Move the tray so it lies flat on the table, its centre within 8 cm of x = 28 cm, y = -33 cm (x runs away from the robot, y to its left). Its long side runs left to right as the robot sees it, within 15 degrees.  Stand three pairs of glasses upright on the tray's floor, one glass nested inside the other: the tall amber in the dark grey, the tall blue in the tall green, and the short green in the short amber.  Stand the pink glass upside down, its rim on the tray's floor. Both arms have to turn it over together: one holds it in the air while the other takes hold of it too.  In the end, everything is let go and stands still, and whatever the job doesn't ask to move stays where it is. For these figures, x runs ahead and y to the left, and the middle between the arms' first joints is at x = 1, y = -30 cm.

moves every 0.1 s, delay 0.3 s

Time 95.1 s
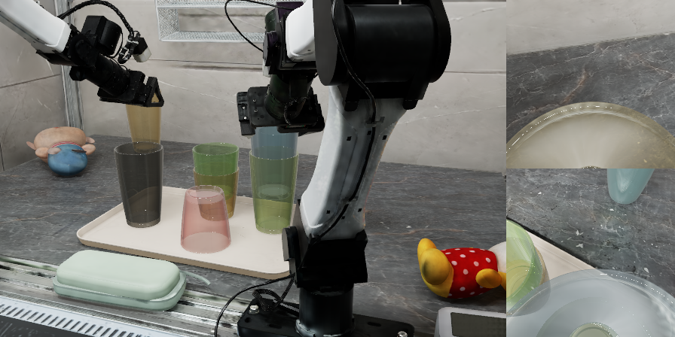C518 R508557473488564576599499516081 L440559555542554573587501450083

R501504500 L505474451498510501490
R501504500499501501514 L505474450499510501490
R501504500499501501511 L505475450498510501490
R501503500499501501510 L505478449498510501490
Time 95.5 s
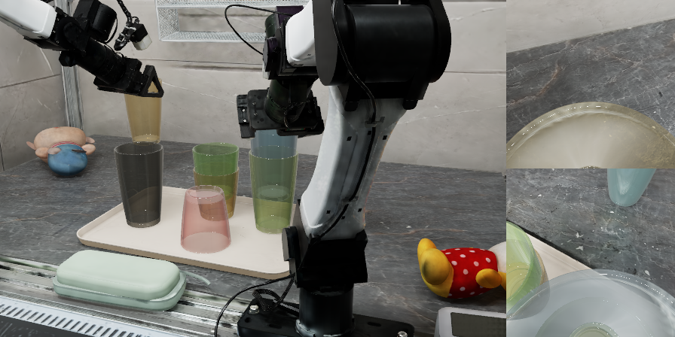C518 R508558473488563577599499516081 L442552542548555568581501442083

R502499492 L504480449498510501490
R503494484497501500500 L504482448498510502490
R504489477497501500500 L503483448497510502490
R506483470497502500500 L503483449497510502490
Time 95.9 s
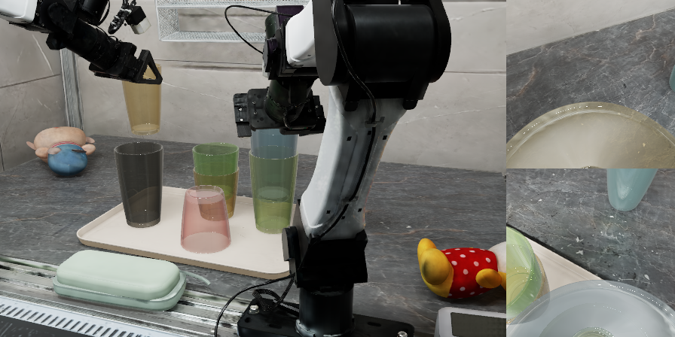C518 R508557474488562578599499516091 L445543529554554564576501435083

R507479465497503500500 L502483450497509502490
R508475462497504500500 L501482450498509501490
R506482472496504500500 L499485463499506501490
R515484477496506499500 L499483464499506500490
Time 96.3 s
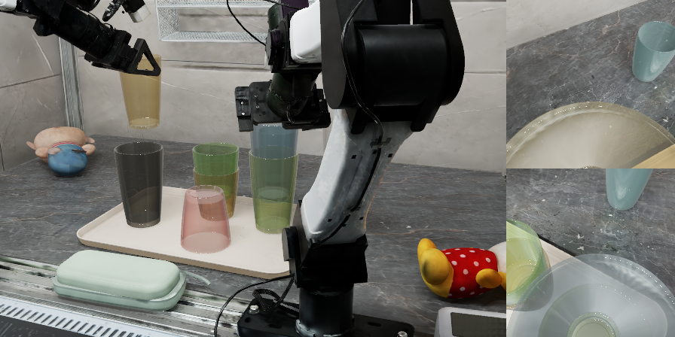C518 R509553468488561579599499516091 L447537516560555558569501427083

R524485480496509499500 L499483462499506500490
R532479480497511499500 L501479455499507500490
R539479490499511499500 L501477452500507499490
R540482500500510499500 L500478452500506498490
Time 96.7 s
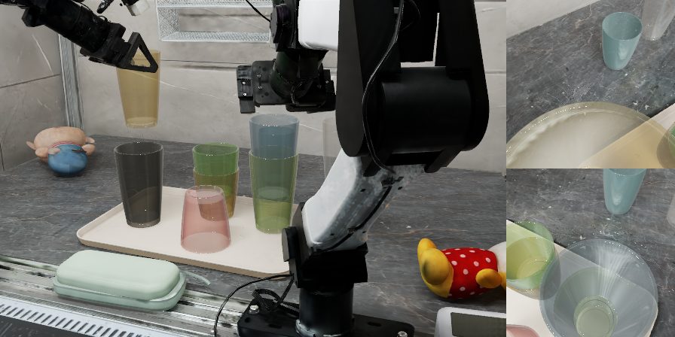C518 R511544460489558580599500514091 L449534504564557551562501422083

R539488508500508499500 L498484453500506499490
R524494507 L495490468
R522494513500501499500 L494500479499501500490
R525490518503502499500 L493508486499500500490
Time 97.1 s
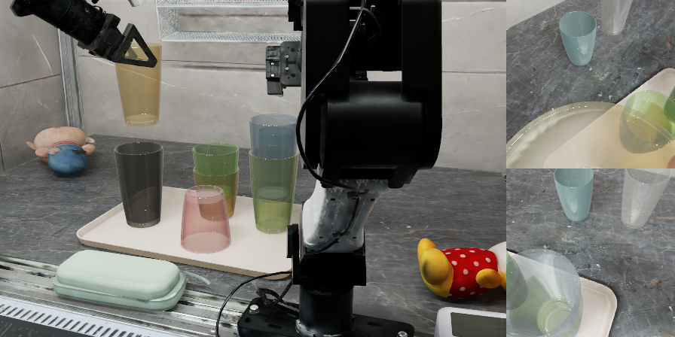C518 R524537458502556583600500498091 L452529489570556544552501415083

R533486524505505499500 L494515484499501500490
R525487520505503499500 L496511486
R524486522506503498500 L498504489500501498490
R528486523506504498500 L499499493501501496490
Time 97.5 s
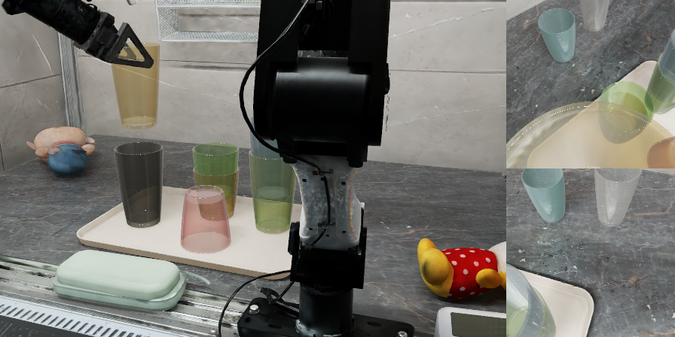C518 R533538462507558581600500492091 L453530482571558540548501412083

R535485527507506498500 L499500492501501496490
R528486522506505498500 L498500492501501497490
R527487522506504498500 L499497493501500497490
R531485523507505497500 L499496495501500496490
